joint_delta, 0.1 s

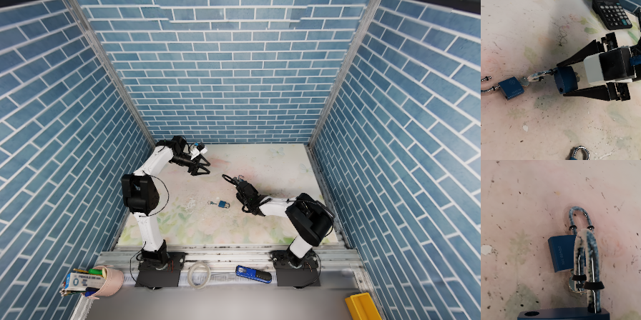R joints 44 92 41 9 23 -11, 338 -80 78, 76 17 -62, 50 -76 41, 45. L joints -7 117 105 -74 62 61, 380 107 222, -8 -88 -47, -92 -12 37, 77. Camera -139 -59 903, 64 0 -77, -1 -100 -1

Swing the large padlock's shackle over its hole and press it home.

R499482456720479305455 L480493531503497457501
